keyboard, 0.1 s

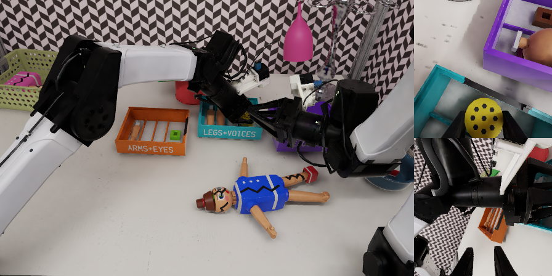R 112 354 496, -85 10 51, 33 87 37, 24. L 117 446 617, 63 74 26, 38 0 -93, 37. Camera 480, 2 65 76, 100 -3 0

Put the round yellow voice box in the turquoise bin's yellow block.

L> r1 z12
